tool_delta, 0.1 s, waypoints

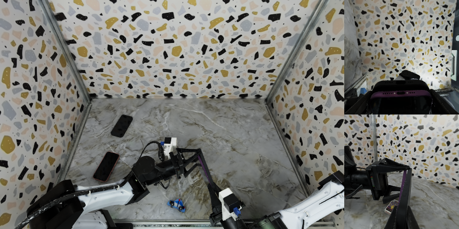R 134 597 216, -40 -2 92, 91 -10 39, 11. L 95 616 329, 93 -13 33, -12 -99 -6, 74. Camera 889, 1 76 65, 100 -1 0

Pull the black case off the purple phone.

R500480492509499502489 L500502493500504502491
